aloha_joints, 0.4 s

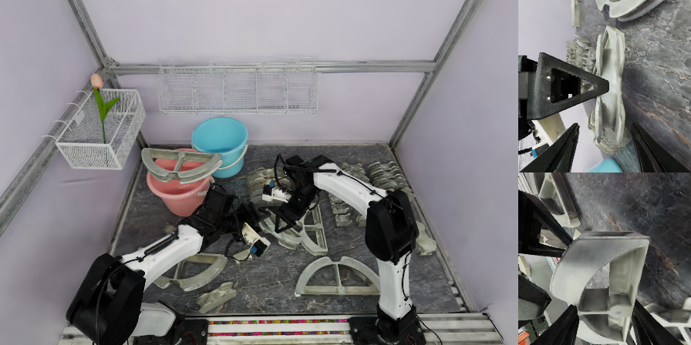R joints 32 119 100 -74 -35 -23, 278 -18 112, -34 47 -82, 70 -46 -55, 59. L joints -31 78 43 -5 29 105, 280 45 137, 33 -76 -56, -34 45 -82, 65. Camera -122 62 864, 64 -1 -77, -1 -100 0
[-0.534, 1.365, 0.752, -0.079, 0.507, 1.837, 0.71, 0.555, 2.073, 1.742, -1.293, -0.605, -0.395, 0.65]

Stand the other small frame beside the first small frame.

[-0.552, 1.406, 0.752, -0.053, 0.507, 1.836, 0.70, 0.555, 2.073, 1.742, -1.293, -0.605, -0.395, 0.20]
